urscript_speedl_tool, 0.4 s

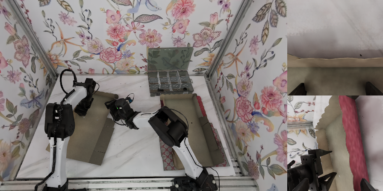R -189 828 536, -70 44 57, 34 90 -27, 69. L -364 884 559, -38 92 7, 20 0 98, 80. Camera 900, 2 79 61, 100 -2 0

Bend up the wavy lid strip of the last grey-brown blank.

speedl(in_tool([0.001, -0.003, 0.001, 0.00, 0.00, 0.00]), a=5) # right
rq_move(67) # right
speedl(in_tool([0.001, -0.001, 0.000, 0.00, 0.00, 0.00]), a=5) # left
rq_move(39) # left
